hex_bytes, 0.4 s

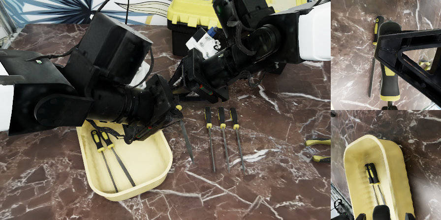R 16 352 327, -71 69 14, 70 71 9, 37. L 15 347 266, 64 69 36, 70 -71 12, 4. Camera 481, -1 78 63, 100 1 0

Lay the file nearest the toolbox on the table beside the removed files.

8037FE800800800800984800800800800800800FFF
